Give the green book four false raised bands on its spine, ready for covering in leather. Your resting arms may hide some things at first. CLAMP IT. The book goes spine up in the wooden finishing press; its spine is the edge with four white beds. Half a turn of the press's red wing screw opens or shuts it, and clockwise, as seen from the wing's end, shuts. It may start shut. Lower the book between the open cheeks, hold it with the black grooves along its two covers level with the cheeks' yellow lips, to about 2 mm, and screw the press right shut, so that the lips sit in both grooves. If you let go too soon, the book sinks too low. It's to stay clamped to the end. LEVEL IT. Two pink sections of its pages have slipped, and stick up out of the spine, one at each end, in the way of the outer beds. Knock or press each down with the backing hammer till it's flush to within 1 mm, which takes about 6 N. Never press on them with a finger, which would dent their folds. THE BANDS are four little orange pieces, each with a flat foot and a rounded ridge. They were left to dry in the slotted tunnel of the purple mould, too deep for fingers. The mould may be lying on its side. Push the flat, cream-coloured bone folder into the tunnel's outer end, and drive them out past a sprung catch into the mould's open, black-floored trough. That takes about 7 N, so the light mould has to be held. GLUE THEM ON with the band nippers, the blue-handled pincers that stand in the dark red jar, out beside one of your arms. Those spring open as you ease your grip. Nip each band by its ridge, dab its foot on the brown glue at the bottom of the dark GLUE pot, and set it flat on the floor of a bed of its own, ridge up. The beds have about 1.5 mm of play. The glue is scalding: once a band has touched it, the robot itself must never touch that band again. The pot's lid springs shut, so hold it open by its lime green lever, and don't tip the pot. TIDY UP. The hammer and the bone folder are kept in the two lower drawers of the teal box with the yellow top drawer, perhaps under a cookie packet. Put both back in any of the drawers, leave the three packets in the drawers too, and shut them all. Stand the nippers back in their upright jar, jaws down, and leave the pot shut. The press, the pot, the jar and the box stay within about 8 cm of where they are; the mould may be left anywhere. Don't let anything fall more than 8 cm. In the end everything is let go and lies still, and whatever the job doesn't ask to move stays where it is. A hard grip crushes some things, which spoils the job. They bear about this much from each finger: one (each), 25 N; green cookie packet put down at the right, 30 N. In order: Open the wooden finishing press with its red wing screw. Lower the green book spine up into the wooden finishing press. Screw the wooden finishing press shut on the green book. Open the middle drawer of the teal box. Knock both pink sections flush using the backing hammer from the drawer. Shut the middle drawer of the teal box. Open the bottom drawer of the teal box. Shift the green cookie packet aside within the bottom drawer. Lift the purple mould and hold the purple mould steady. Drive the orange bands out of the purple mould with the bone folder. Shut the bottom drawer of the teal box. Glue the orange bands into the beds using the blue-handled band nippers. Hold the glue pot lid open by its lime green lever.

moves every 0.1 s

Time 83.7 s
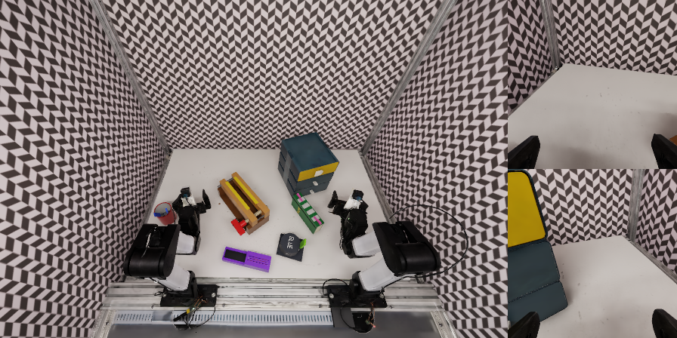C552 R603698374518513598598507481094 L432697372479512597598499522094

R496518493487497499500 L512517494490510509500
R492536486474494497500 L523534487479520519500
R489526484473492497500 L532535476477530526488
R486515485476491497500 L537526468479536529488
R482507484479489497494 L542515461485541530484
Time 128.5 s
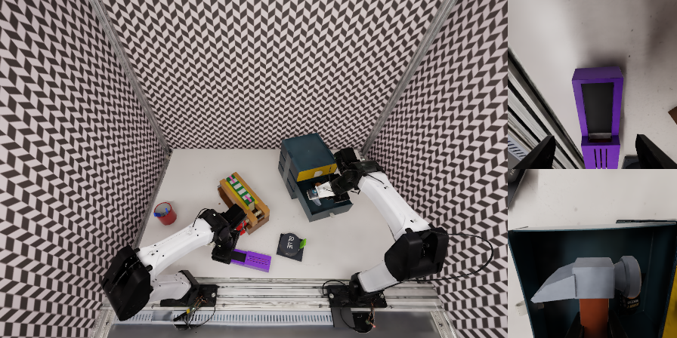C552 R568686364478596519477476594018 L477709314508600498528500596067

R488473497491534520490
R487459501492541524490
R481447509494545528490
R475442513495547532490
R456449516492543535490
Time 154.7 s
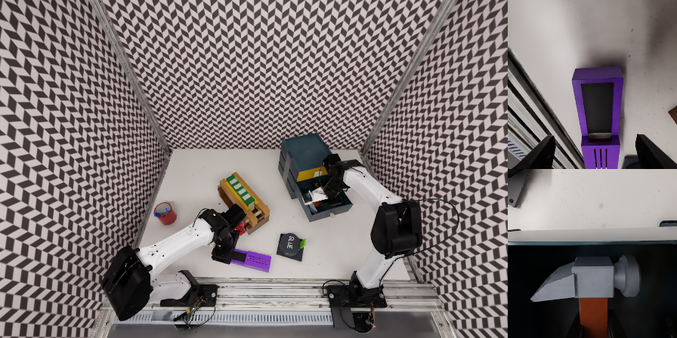C552 R569705364484599496473499596018 L477709314508600498528500596067

R499509499496500500490
R499510498496500500490
R499507499497500500490
R499504499
R499503499
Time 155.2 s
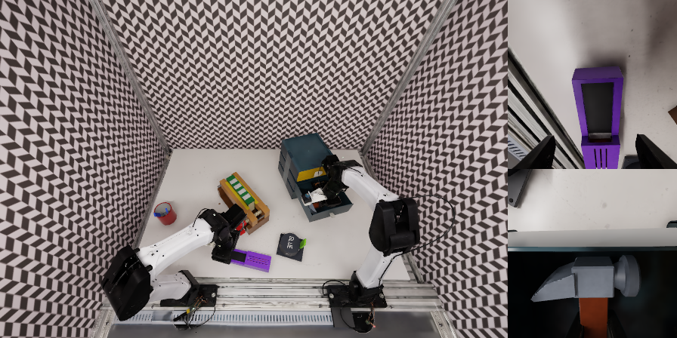C552 R569707364484599494473502596018 L477709314508600498528500596067

R499503499
R499503499
R499503499
R499502499
hold
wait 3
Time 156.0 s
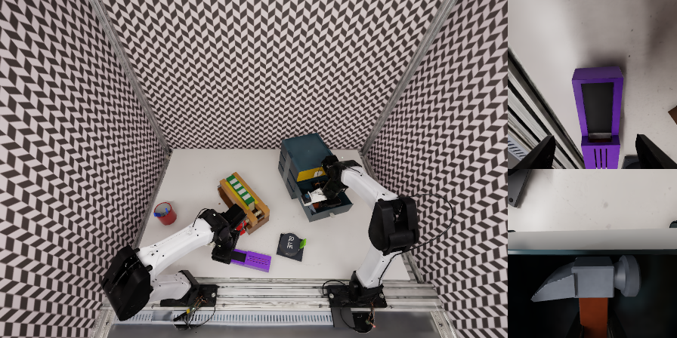C552 R569708364484598493473503596018 L477709314508600498528500596067

R499500499500500500521
R499500499500500500521
R499500500500500500516
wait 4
R500500499
R500491501503500501500
R500483502506500501500
R498465504513502503500
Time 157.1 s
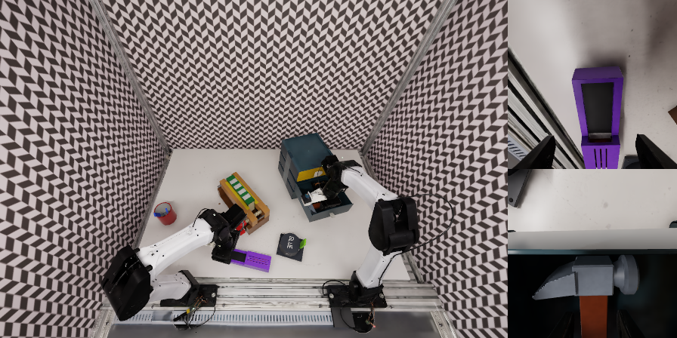C552 R569707364484599494473502596037 L477709314508600498528500596067

R497447505520503505500
R497438508523512508500
R496441509522519511500
R497452507519528515505
R500460505517534519505
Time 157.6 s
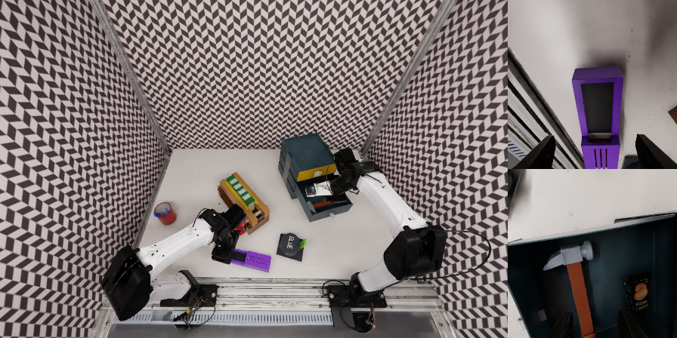C552 R568687365476595520492477597040 L477709314508600498528500596067

R503463501517537524507
R503460500519538528505
R507469495518539531507
R510477490517539533500
R514486487516539534506
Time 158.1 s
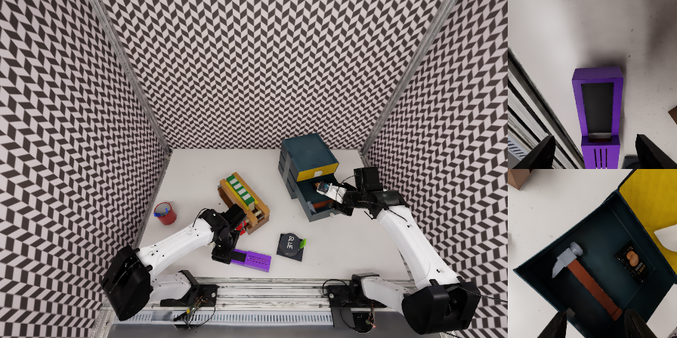C552 R574681357466581548545469584050 L477709314508600498528500596067

R515487487516539534500
R512483489519536536506
R509479491521534538500
R509490490521530537505
R510502489519528536500
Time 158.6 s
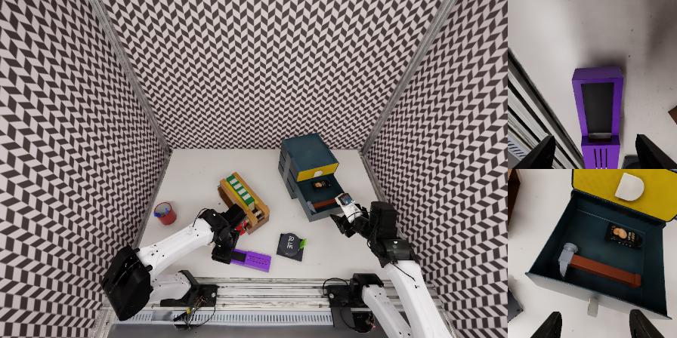C552 R581685346466557574585485550058 L477709314508600498528500596067

R514512492518524529500
R516513496519521522500
R512507508516515514500
R508501517513511507500
R503495527509507504500
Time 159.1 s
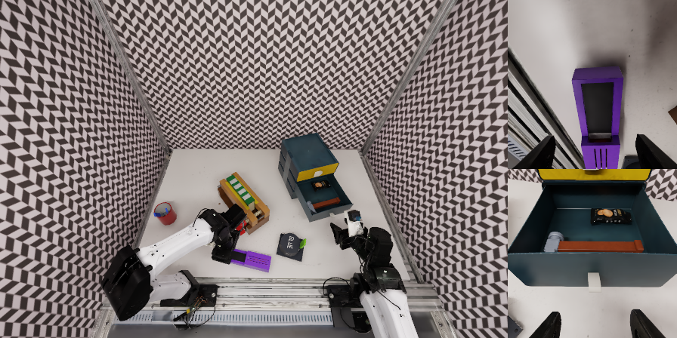C552 R585698342471544585595502532059 L477709314508600498528500596067

R498493532508504502500
R496494533507503501500
R494493533508502501500
R496476534516503501500
R498462536522504502500
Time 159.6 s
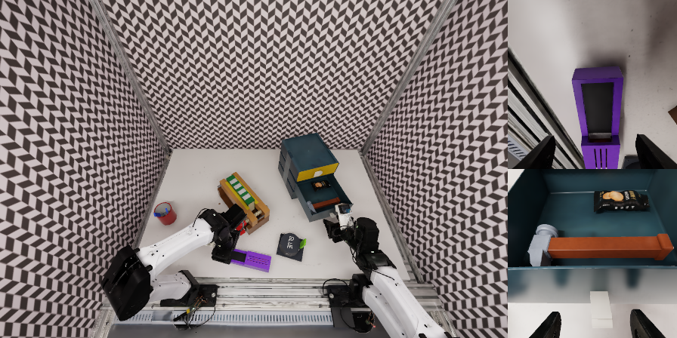C552 R581706350469551580594506532059 L477709314508600498528500596067

R498451538528504503500
R496448539531504505500
R494451540531503505500
R494454539531503506500
R494460538528503505500
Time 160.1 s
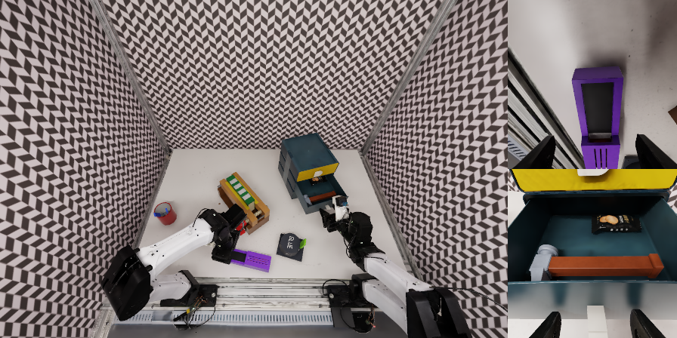C552 R579703362469538587595504532059 L477709314508600498528500596067

R494465535526503505500
R493474536520503504500
R493485538514503504500
R491480546513503503500
R489470553515503503500
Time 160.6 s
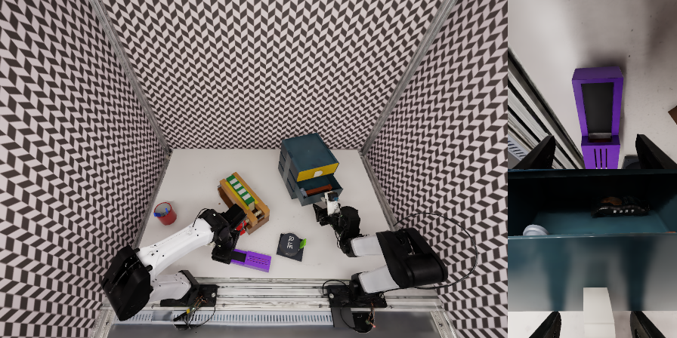C552 R575711372469538587595505532059 L477709314508600498528500596067

R487463554516502503500
R488461552517502503500
R490461543517502503500
R493461535516502503500
R494460528516502503500
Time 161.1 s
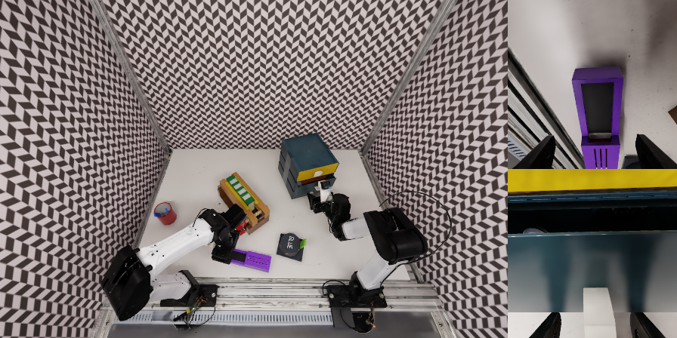C552 R571711386468537587594505532059 L477709314508600498528500596067

R495460527516502503500
R496463523515502502500
R497468517514502502500
R499473511512502502500
R499475510511502502500
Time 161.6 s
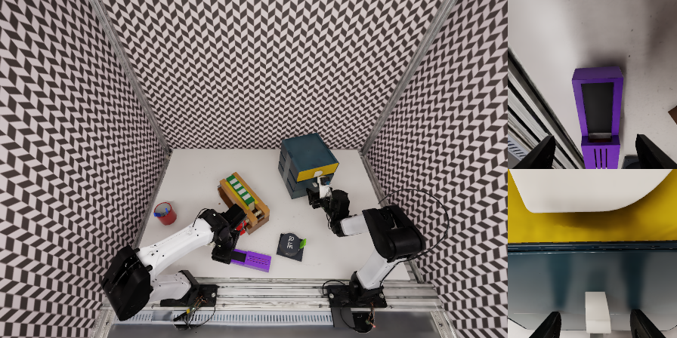C552 R570707389468533589594504533059 L477709314508600498528500596067

R499475509511502502500
R499475509511502502500
R499477509510502502500
R500481507508502502500
R500485505506501501500
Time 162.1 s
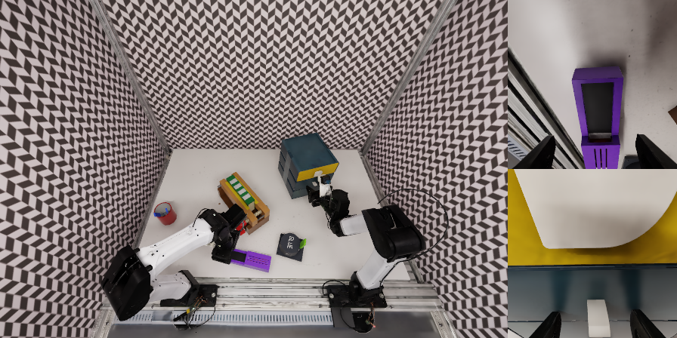C552 R570704391468528591595504532059 L477709314508600498528500596067

R500488504505500501500
R500490503504500501500
R500492503503500500500
R500494502
R500497502
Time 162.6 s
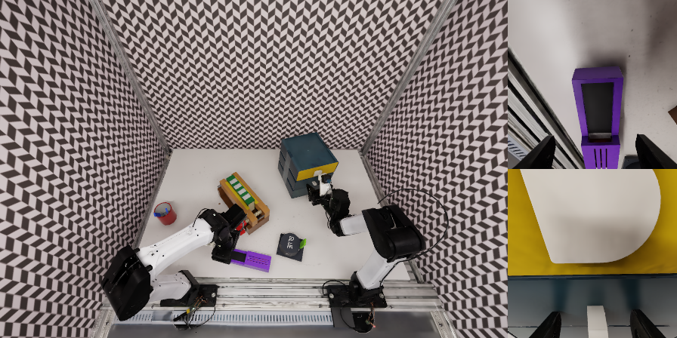C552 R570702392468524592595503532059 L477709314508600498528500596067

R500498501
hold
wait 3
R502487492505500501500
R504474484511499502500
R507485473509499501500
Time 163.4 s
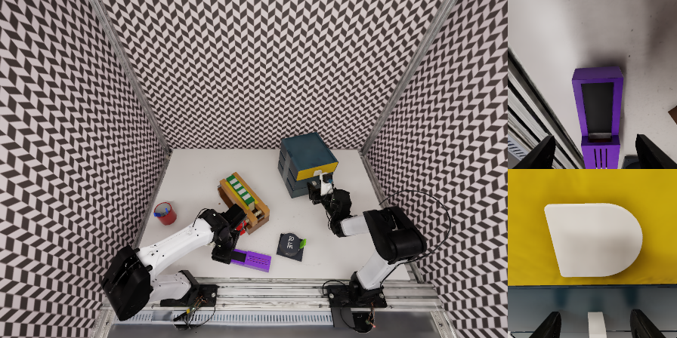C552 R570696390468517593595502532059 L477709314508600498528500596067

R510506464504500500500
R510526464497500499500
R509540470492500498483
R508546478490500497483
R507548483489500497491
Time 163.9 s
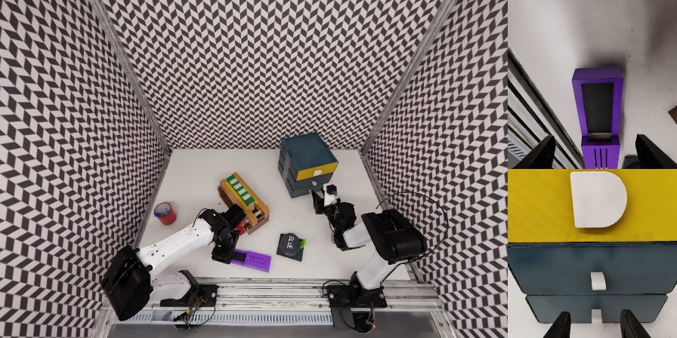C552 R572702381469517593595502532043 L477709314508600498528500596067

R506548484487500497493
R505542486488500497493
R505539488488500498500
R505539487488500498500
R505536488488500498500
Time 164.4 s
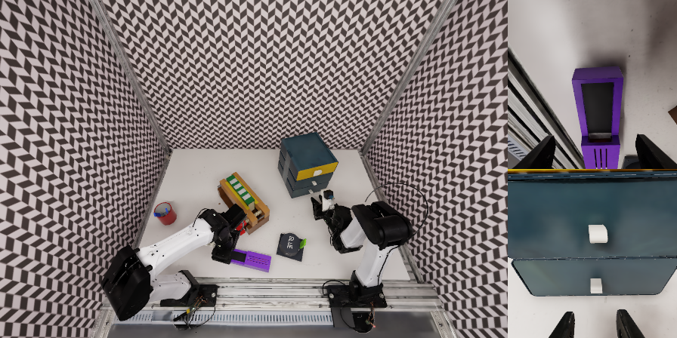C552 R573713380469526592595503531037 L477709314508600498528500596067

R505527488490500498500
R503521493492500498500
R502519496493500499500
R501520498493500499500
R501522498493500499500
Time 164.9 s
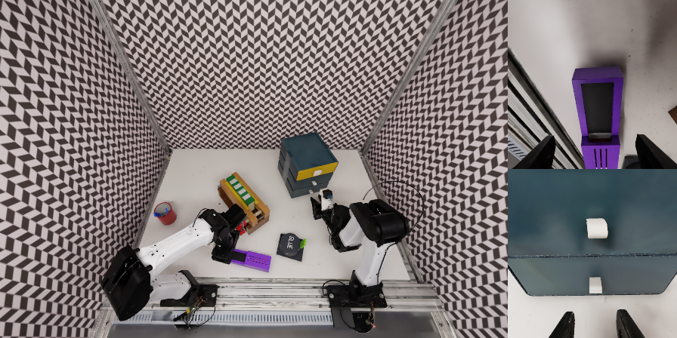C552 R573715381469526591595503531037 L477709314508600498528500596067

R500522498493499498500
R501520498493500499500
R501518496493500499500
R502519493493500499500
R503521490492500498500
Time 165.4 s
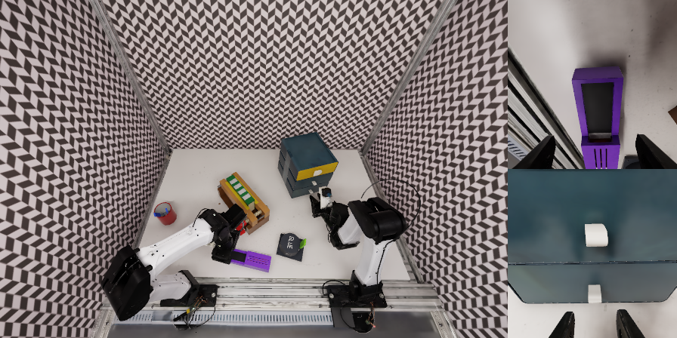C552 R572715384469525592595503531037 L477709314508600498528500596067

R503521490492500498500
R503520490492500498500
R502520490492500499500
R503520490492500499500
R503518491493500499500
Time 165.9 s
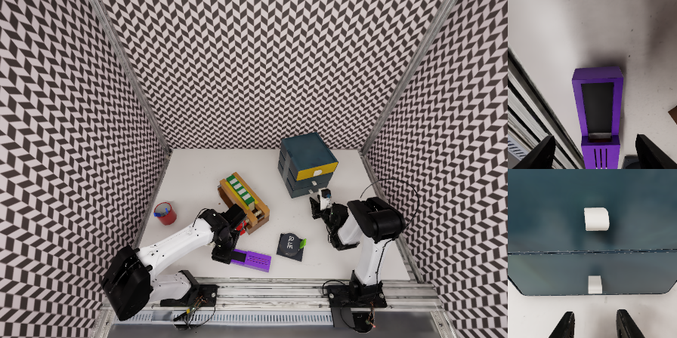C552 R573718382469529591595503531037 L477709314508600498528500596067

R502512494495500499500
R500505497
hold
hold
R500498500
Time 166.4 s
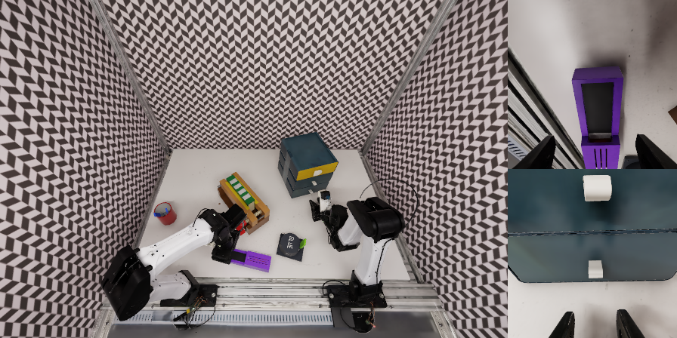C552 R573721381470533589595504531037 L477709314508600498528500596067

R500497501
R499497501
R499497501
R499497501
R500497501
R500497501
R499497501
R499497501
R499497501
R500498501
R500498501
R500498501
R498495507503500501500
R497493514505500501500
R495494521506500502493
R495499525505500502493
R495505522503500501493
R495506518
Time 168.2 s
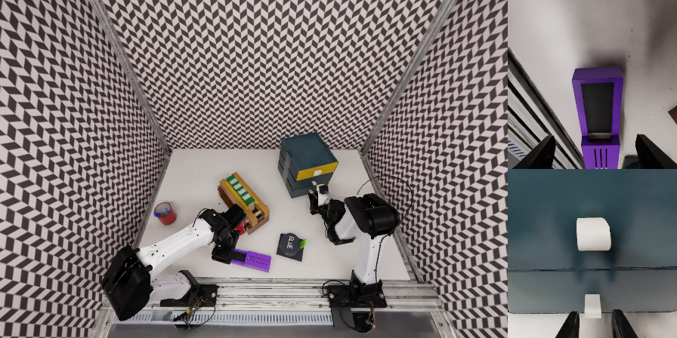C552 R571718389469526591595503531028 L477709314508600498528500596067

R497505511
R498506505
R499510500
R499511499
R499511499
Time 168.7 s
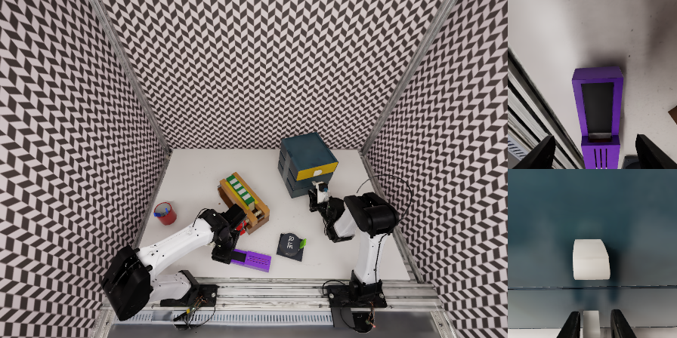C552 R571717391469524592595502531027 L477709314508600498528500596067

R499511499
R499509500498500500482
R499505500500500500482
R501505494498500500490
R503508487495500499500
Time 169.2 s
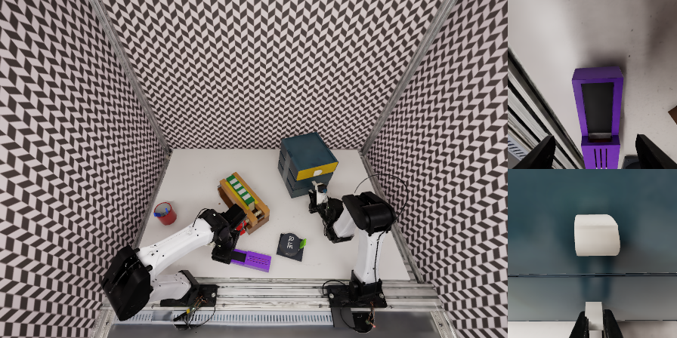C552 R571719391469526591595503532013 L477709314508600498528500596067

R507518474488500497500
R510529462481500496500
R514533449475500494506
R516536441470500493500
R518538433467499492500
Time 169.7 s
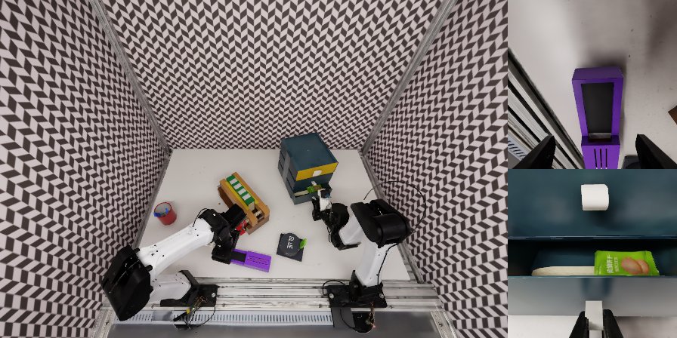C552 R573720379469537588595504532013 L477709314508600498528500596067

R519540429465499491500
R519539428465499492500
R519539427465499492500
R518538428466499492500
R518537428467499493500
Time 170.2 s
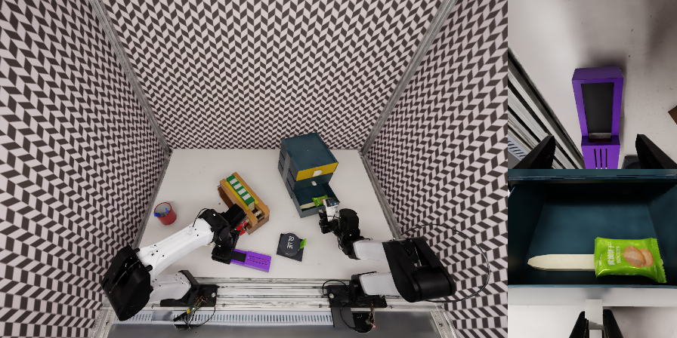C552 R578721361472558577595504531013 L477709314508600498528500596067

R517530434471499494500
R516523440475500494500
R513514454482501496500
R511506468489501497500
R508513470487500497518
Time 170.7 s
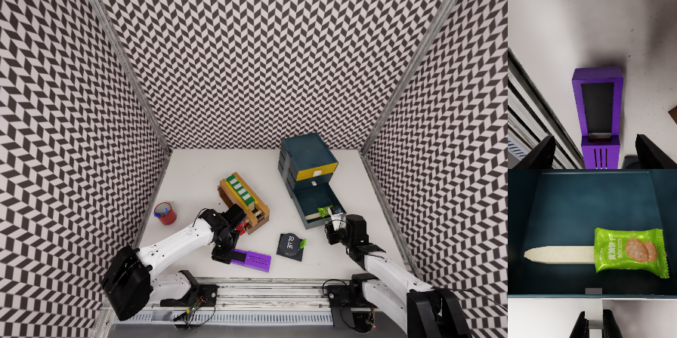C552 R582721348475570567595505531016 L477709314508600498528500596067

R506521468484499497518
R505518465485498498511
R505509465488498500500
R503490474499498503500
R500478481506498506500
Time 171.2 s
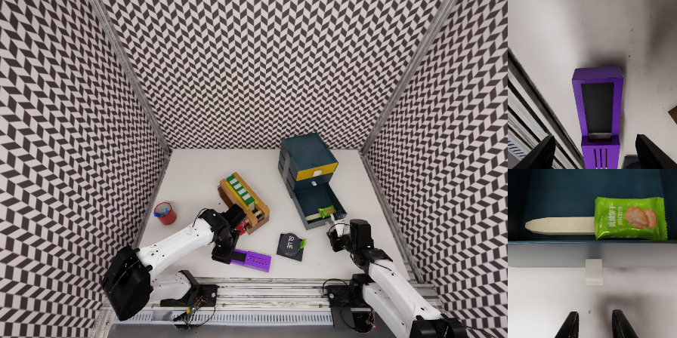C552 R584721340475573563595506530030 L477709314508600498528500596067

R501466490515500506500
R503459497520501506500
R506463501517503503500
R508470505512505501500
R502489506495503499500
